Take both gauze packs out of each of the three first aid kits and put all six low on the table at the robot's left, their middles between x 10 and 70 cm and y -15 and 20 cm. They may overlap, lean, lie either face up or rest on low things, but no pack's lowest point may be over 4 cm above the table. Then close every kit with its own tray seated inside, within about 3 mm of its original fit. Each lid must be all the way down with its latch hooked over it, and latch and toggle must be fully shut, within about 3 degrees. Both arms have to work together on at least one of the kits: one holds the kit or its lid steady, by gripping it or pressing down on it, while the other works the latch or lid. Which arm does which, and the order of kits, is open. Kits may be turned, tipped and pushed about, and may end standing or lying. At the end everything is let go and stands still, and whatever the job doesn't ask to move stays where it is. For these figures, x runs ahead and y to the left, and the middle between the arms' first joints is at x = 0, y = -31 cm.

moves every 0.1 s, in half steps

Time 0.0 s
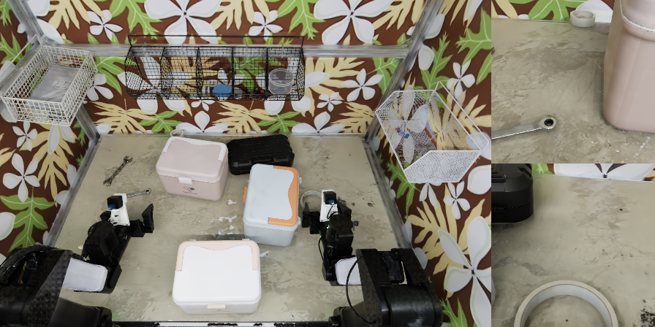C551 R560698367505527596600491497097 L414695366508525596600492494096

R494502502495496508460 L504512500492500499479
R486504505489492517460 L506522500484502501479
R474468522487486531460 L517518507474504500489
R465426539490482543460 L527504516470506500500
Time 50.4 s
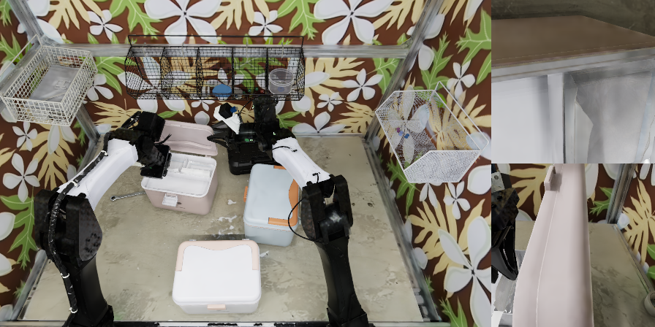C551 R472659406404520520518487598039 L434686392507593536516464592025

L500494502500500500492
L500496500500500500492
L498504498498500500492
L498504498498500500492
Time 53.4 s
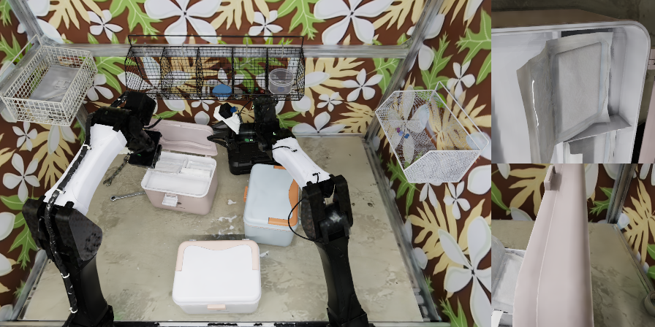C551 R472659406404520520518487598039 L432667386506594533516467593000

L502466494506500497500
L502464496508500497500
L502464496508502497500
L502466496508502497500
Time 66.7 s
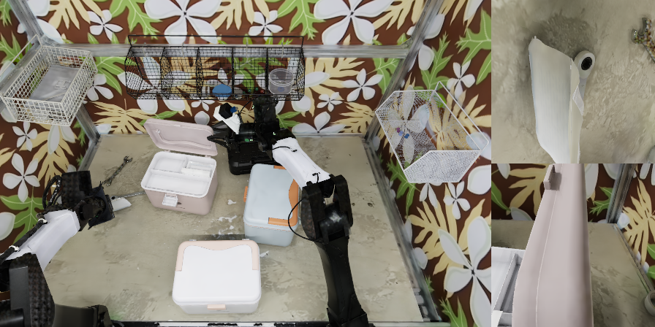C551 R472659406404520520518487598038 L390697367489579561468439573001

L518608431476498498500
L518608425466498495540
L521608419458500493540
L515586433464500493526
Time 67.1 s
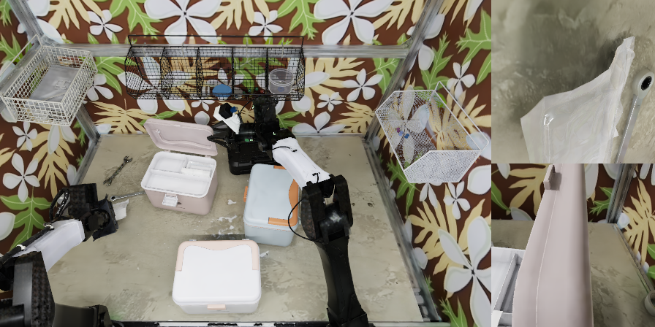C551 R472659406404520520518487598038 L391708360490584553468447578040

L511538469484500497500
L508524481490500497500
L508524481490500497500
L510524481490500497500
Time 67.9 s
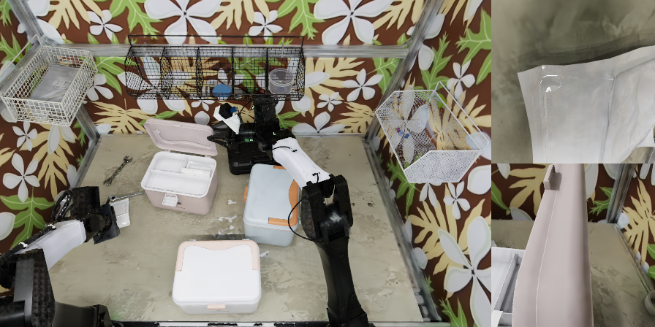C551 R472659406404520520518487598038 L392711357491587549467451581042

L502506496
hold
hold
hold
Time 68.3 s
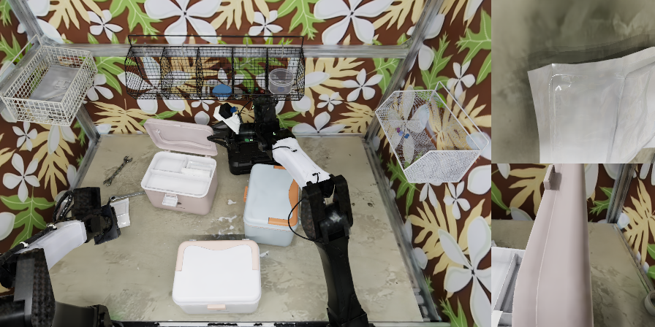C551 R472659406404520520518487598038 L392712357491587548467452581042

L501490490496500500500
L502480478490500499500
L510444481488502497505
L515406493492502497505
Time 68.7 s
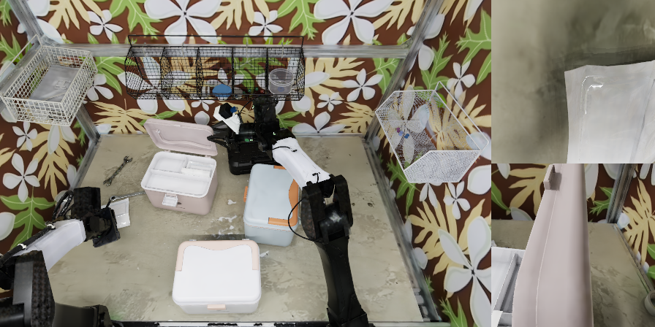C551 R472659406404520520518487598038 L393710354492590542466458584045

L546380522495508494500
L576382530491514489500
L609400537483522489500
L625418538475526490500
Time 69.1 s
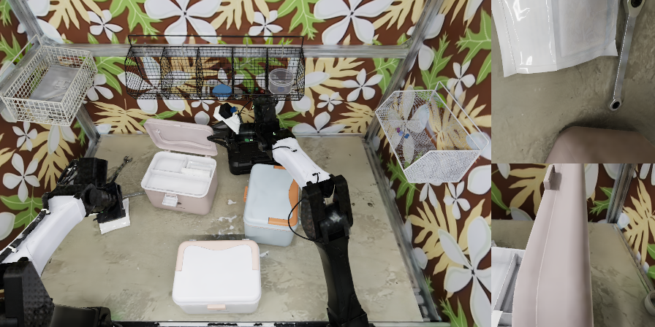C551 R472659406404520520518487598038 L406690363499590543474459587046

L633428537472530496500
L634428535474532502500
L636430533481534510500
L636434535485538517500
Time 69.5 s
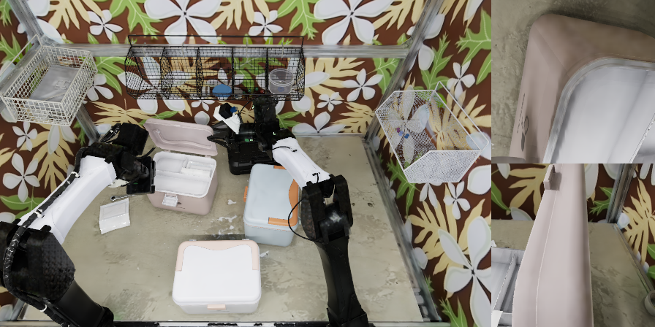C551 R472659406404520520518487598038 L432678374508594535494466594046

L628444534492536519500
L617450538498532520500
L586462527503522516500
L562468521505518512500
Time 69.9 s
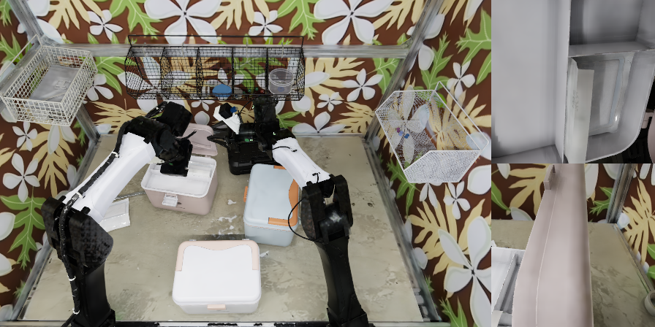C551 R472659406404520520518487598038 L455670382509593535512464593046

L527480510505510510500
L507484507503506508500
L494490503503502506500
L492492505503502506500
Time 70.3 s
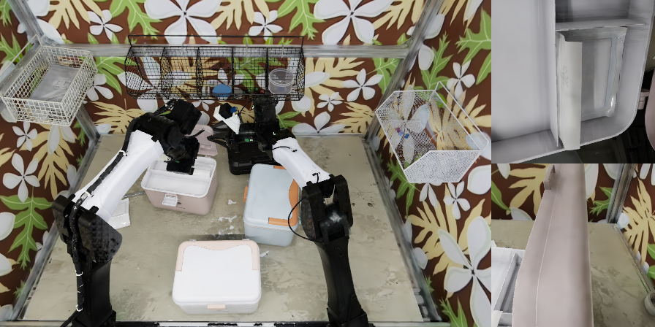C551 R472659406404520520518487598038 L458669383508593535515464592046

L492494505
L492494505
L494494505
L494494505
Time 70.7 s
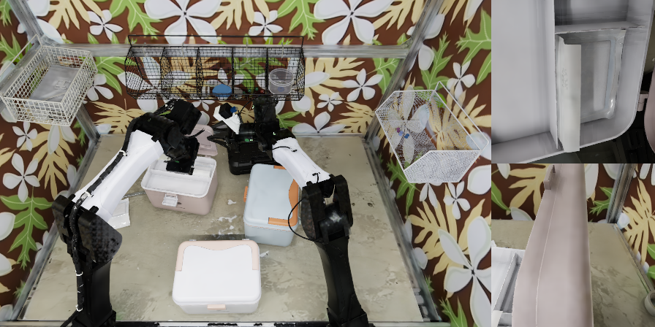C551 R472659406404520520518487598038 L457669383508593535515464592046

L494494505
L496494504
L498498504
hold
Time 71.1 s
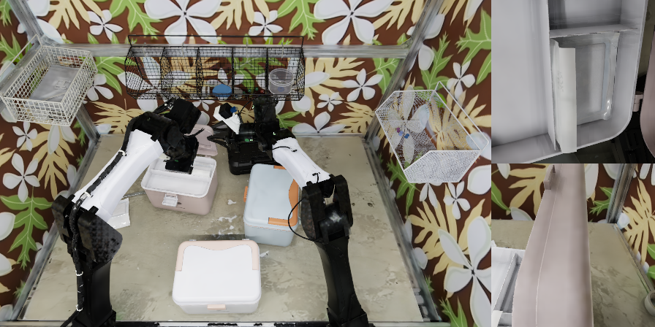C551 R472659406404520520518487598038 L457668383507593536517463591046

hold
hold
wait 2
L503506510502500496500
L507512519504500496500
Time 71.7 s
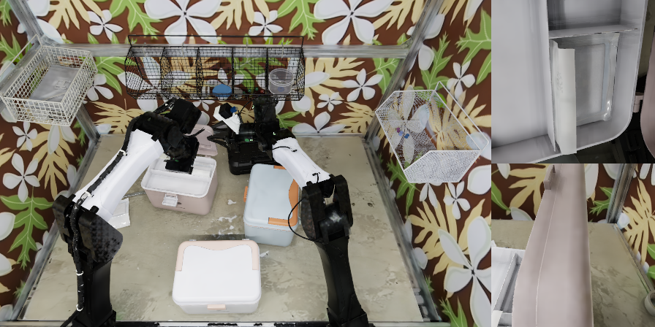C551 R472659406404520520518487598038 L457668384507593537517463591046

L510536531504502494500
L511562537
L507580539
L505582539
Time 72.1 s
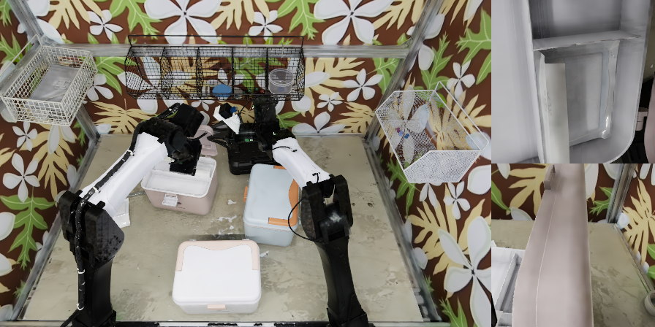C551 R472659406404520520518487598038 L458677388506593537517463591046

L506566531
L506552523502500496500
L507546515
L505548506
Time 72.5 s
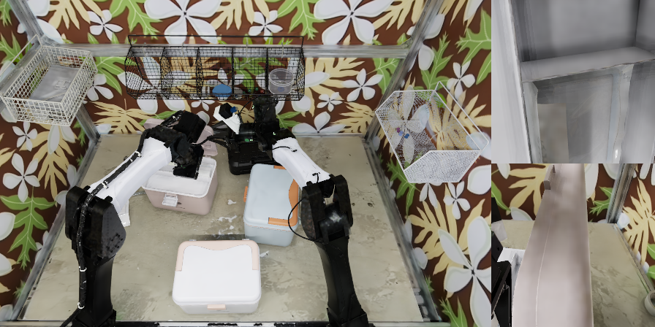C551 R472659406404520520518487598038 L458685390506593537517462591046

L502548500
L500536498498500496500
L500512498
L500500494
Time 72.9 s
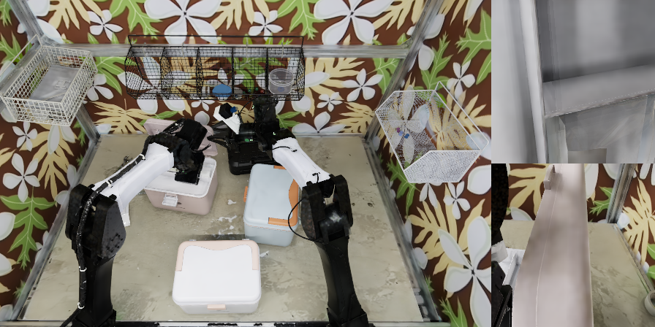C551 R472659406404520520518487598038 L458691390506593536518464592046

L497496484
L496488476
L495482467
L493476461
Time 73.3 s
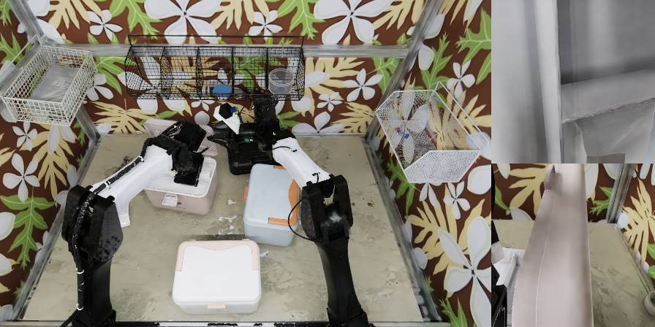C551 R472659406404520520518487598038 L457691388506593536518463591046

L493474461
L495470465
L496470472500498496500
L500474474
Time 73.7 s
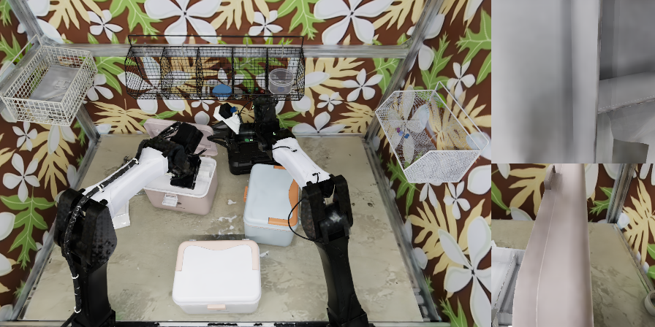C551 R472659406404520520518487598038 L455690385506593536518464592046

L501478482
L503478490
L506476502
L507474515
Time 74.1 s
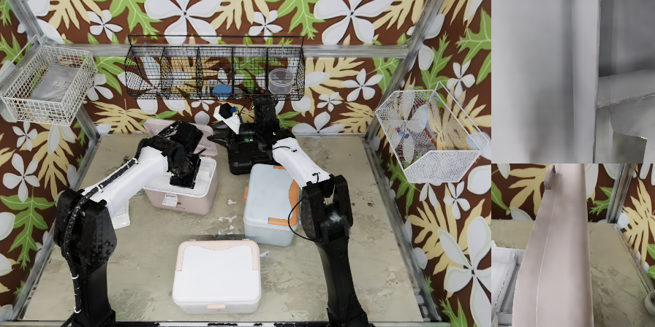C551 R472659406404520520518487598038 L456688385506593536518464592046

L510476521500500496495
L508492521500498498495
L505506506496500498492
L502508498496500498492
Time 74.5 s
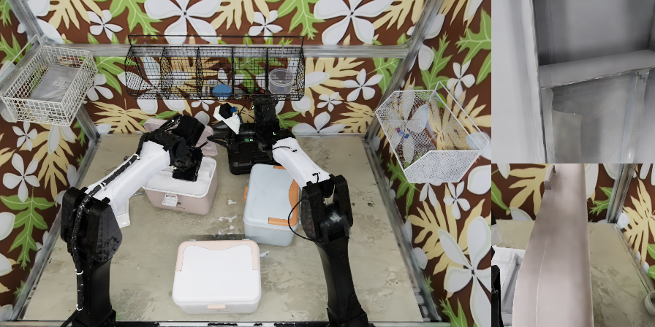C551 R472659406404520520518487598038 L457685389507593537518462591038

L502502496496500498493
L502500496
L502500496498500498492
L502502498498500498495
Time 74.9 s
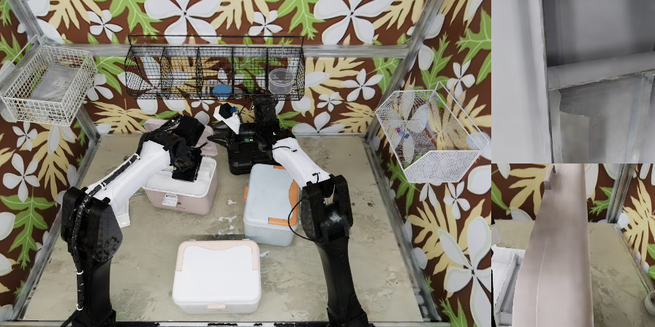C551 R472659406404520520518487598038 L457685388506593536518463591028

L502502498498500498492
L502502498498500498492
L502502498498500498492
L502500498500500498492
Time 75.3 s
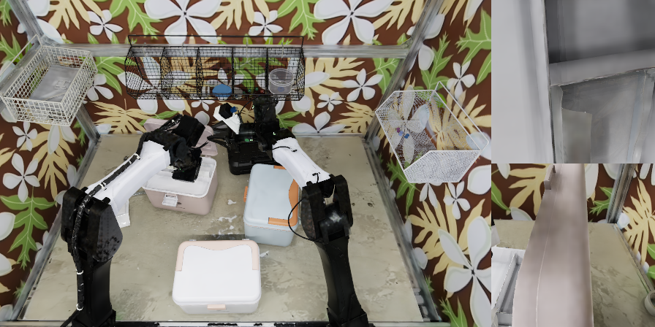C551 R472659406404520520518487598038 L457686388507593536518464591017

L500500500500500498492
L500500500500498500493
L498500500500498500495
L498502500500498500495
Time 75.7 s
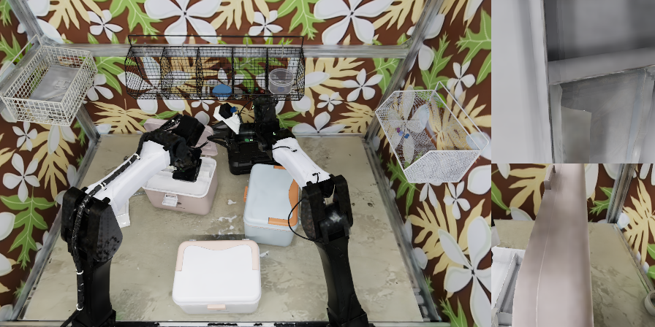C551 R472659406404520520518487598038 L458686388508593536517463591008

L498500500500500500495
L498502498500500500495
hold
hold
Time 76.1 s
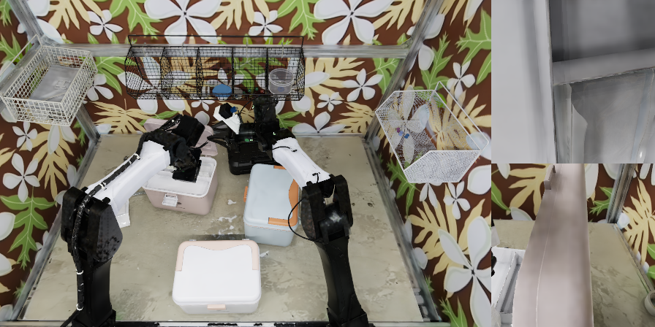C551 R472659406404520520518487598038 L458686388508593536517463592001

hold
hold
hold
hold
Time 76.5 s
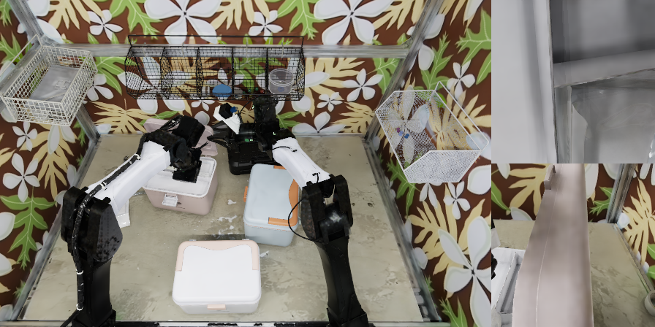C551 R472659406404520520518487598038 L458686388508593536517463592001

hold
hold
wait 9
L496492496498500502500
L495486492496500504500
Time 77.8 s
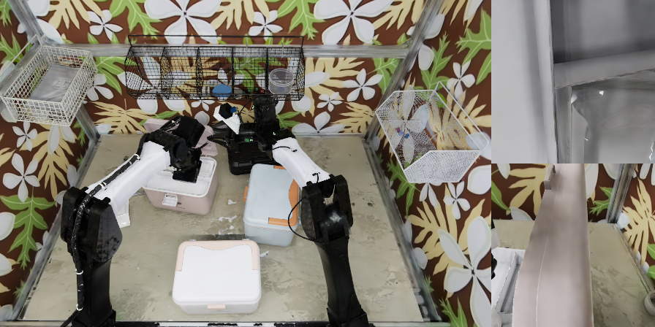C551 R472659406404520520518487598038 L458686388508593536517464592001

L493468487
L491452483494500503500
L492430477
L490416471
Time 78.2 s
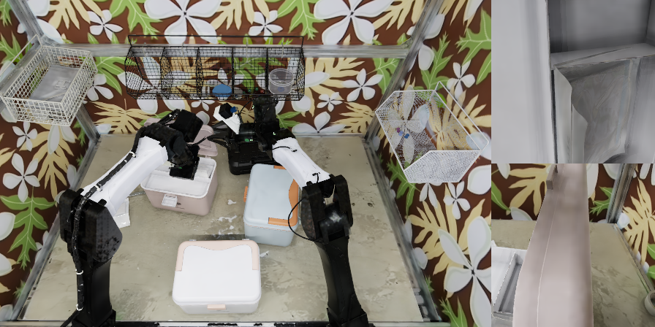C551 R472659406404520520518487598038 L456679386507594534517465592001

L493412465
L495404463
L502418476504500498500
L505444486504500498500
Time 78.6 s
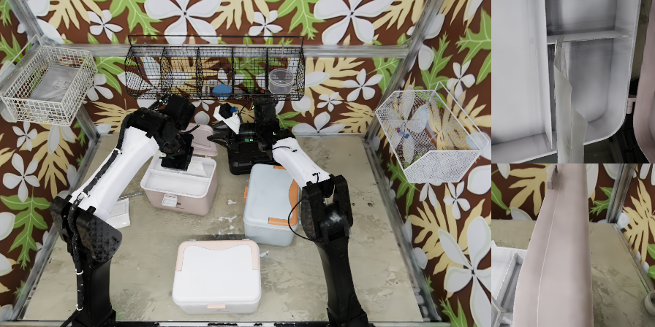C551 R472659406404520520518487598038 L455665383507593536517464592001

L507482491
L508490497
L510496501
L512494503
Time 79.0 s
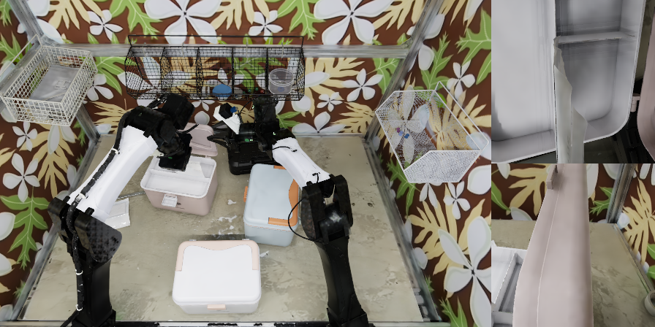C551 R472659406404520520518487598038 L454664382506594534517465592001

L514494505
L514494505
L512496505
L508504505
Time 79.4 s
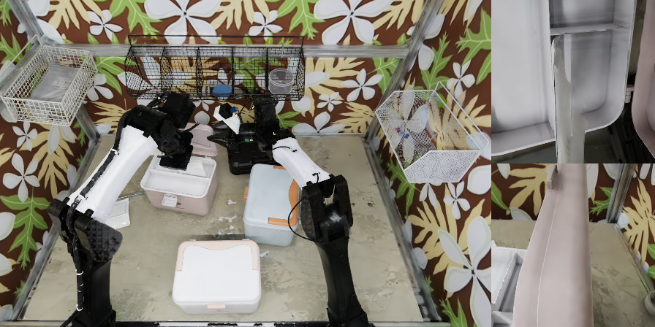C551 R472659406404520520518487598038 L455662381508593536517463591001

L502508506
L500508506
L500508504
L500506504
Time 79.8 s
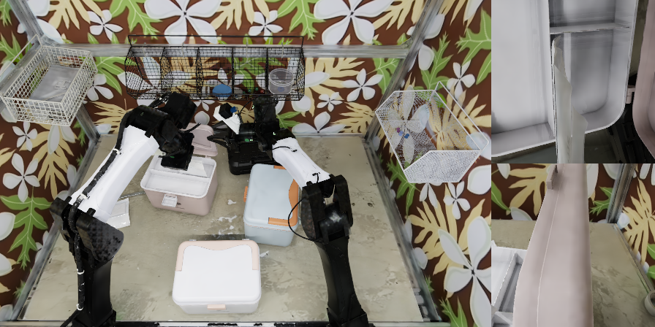C551 R472659406404520520518487598038 L456663382507593535517464592001

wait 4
L486496499500494498500
L472492496498490496500
L433482483497478494500
L398468470497468490500
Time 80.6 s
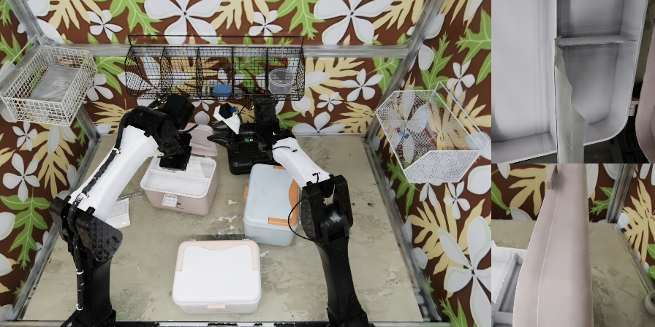C551 R472659406404520520518487598038 L451665382505594533512466593001

L362450449497458484500
L349434432502454480500
L357458414498460480500
L369492405493466481500
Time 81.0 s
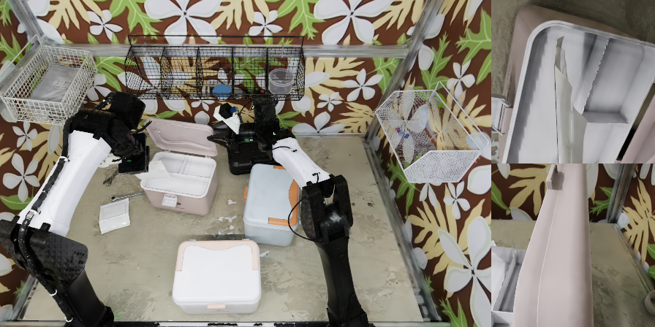C551 R472659406404520520518487598038 L426658372502594534486467593001

L381542404487470485500
L389572413487474489500
L389582415493472493500
L387576415500470496500
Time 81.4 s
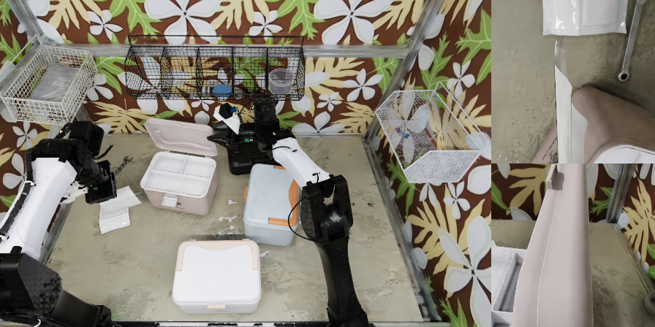C551 R472659406404520520518487598038 L404672356498597523465478591001

L387562415510468501500
L391554415514466503500
L415556433516472505500
L436562451514480505500
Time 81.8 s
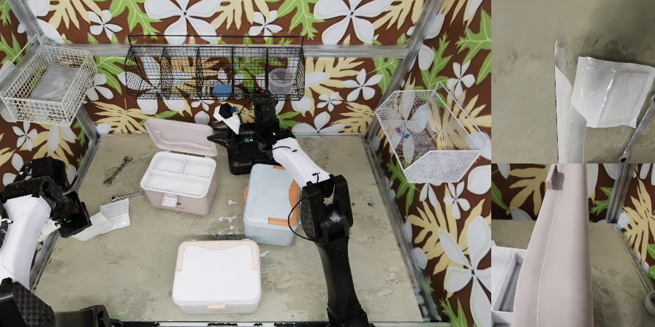C551 R472659406404520520518487598038 L387683340492597524446476581001

L468572471510490503500
L487576485510498503500
L503572486510502503500
L511568485510502503500
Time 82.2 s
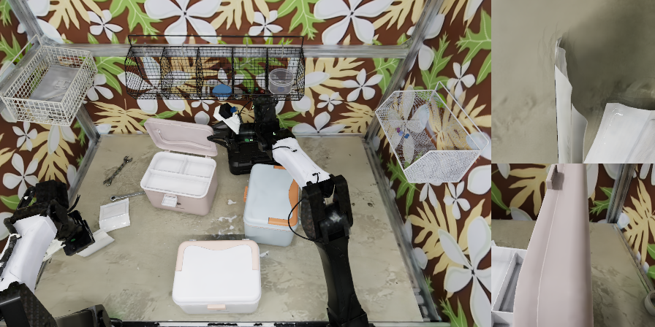C551 R472659406404520520518487598038 L385696336490596525443474578001

L516560481510502503500
L523582464
L533598444487502493500
L540608423475500486500
